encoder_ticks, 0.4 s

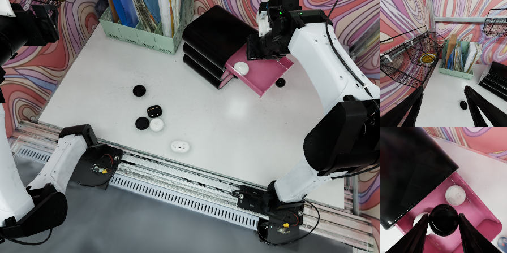R joints 22 102 93 -50 2 1, 417 -142 189, 49 15 -86, 33 -94 2, 51. L joints 26 35 68 -50 11 3, 198 362 387, 93 23 -27, 24 -97 0, 72. Camera -96 -66 696, 38 10 -92, 28 -96 0
2303,3205,3101,1475,2075,2063,51,2343,2447,2826,1482,2178,2084,72

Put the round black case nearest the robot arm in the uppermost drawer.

2309,3217,3057,1542,2069,2055,27,2343,2447,2826,1482,2178,2084,72
